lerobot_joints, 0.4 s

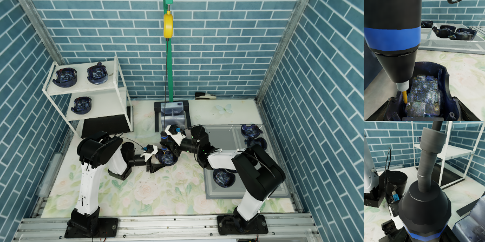R joints 34 96 40 41 -33 -10, 320 17 172, 38 90 -20, 92 -38 3, 33. L joints -22 130 35 77 57 15, 304 28 30, 16 -97 -17, -99 -17 0, 76. Camera -148 -47 896, 62 -2 -78, -2 -100 1
{"right_j1.pos": 33.8, "right_j2.pos": 95.8, "right_j3.pos": 40.4, "right_j4.pos": 41.3, "right_j5.pos": -32.8, "right_j6.pos": -10.0, "right_grip.pos": 36, "left_j1.pos": -22.2, "left_j2.pos": 130.1, "left_j3.pos": 35.1, "left_j4.pos": 76.9, "left_j5.pos": 56.8, "left_j6.pos": 15.4, "left_grip.pos": 83}

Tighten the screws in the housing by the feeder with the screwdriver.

{"right_j1.pos": 30.2, "right_j2.pos": 90.9, "right_j3.pos": 40.6, "right_j4.pos": 37.0, "right_j5.pos": -36.3, "right_j6.pos": -11.1, "right_grip.pos": 22, "left_j1.pos": -22.0, "left_j2.pos": 129.8, "left_j3.pos": 35.3, "left_j4.pos": 75.7, "left_j5.pos": 56.5, "left_j6.pos": 15.0, "left_grip.pos": 70}
